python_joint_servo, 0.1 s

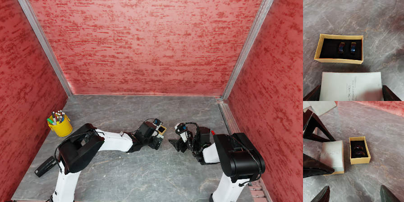R joints 5 102 26 45 -40 -18, 356 -168 61, 60 69 -41, 75 -66 -1, 63. L joints -47 120 68 8 -9 -9, 373 -62 33, 59 -42 -69, -58 -82 0, 79. Camera -117 -52 815, 71 1 -71, 2 -100 0
right.servo_j([0.085, 1.774, 0.460, 0.783, -0.693, -0.323])
right.gripper.move(0.063)
left.servo_j([-0.815, 2.090, 1.193, 0.137, -0.149, -0.149])
left.gripper.move(0.079)

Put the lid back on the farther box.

right.gripper.move(0.064)
left.servo_j([-0.818, 2.076, 1.170, 0.143, -0.152, -0.150])
left.gripper.move(0.076)
